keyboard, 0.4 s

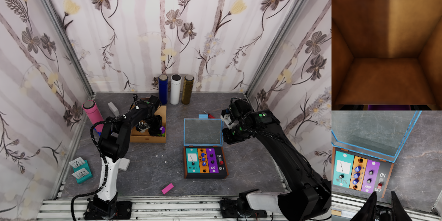R 296 671 372, -6 97 23, 96 0 27, 23. L -21 832 510, 37 93 0, 1 0 100, 61. Camera 882, 1 78 62, 100 -1 0

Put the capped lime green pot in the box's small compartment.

R> x1 L> a11 r29
